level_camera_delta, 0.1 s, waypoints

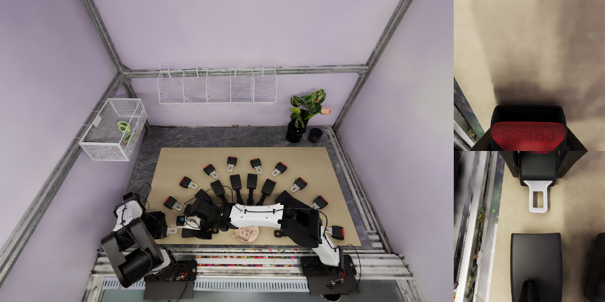R -159 867 247, -62 79 -3, -3 2 100, 0. L -300 888 254, 25 97 -1, -1 1 100, 50. Camera 912, -2 79 61, 100 2 0

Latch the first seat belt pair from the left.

R519523497499501494500 L501492497500500499484
